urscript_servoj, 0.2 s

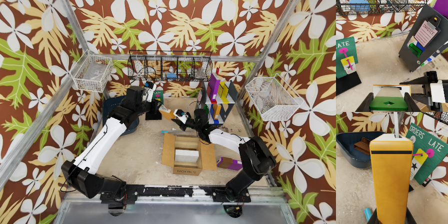R joints 31 94 54 23 -25 -25, 377 6 200, 52 81 -28, 85 -45 28, 25. L joints -24 79 85 -34 12 -10, 371 100 344, 69 -54 -48, -49 -84 24, 35. Camera -130 44 880, 63 0 -77, 1 -100 1
servoj([0.5400, 1.6427, 0.9475, 0.3961, -0.4352, -0.4291]) # right
rq_move(186) # right
servoj([-0.4145, 1.3814, 1.4848, -0.5897, 0.2162, -0.1705]) # left
rq_move(158) # left

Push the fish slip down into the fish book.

servoj([0.5396, 1.6435, 0.9475, 0.4053, -0.4391, -0.4293]) # right
rq_move(255) # right
servoj([-0.4283, 1.4193, 1.4855, -0.5901, 0.2127, -0.1725]) # left
rq_move(188) # left
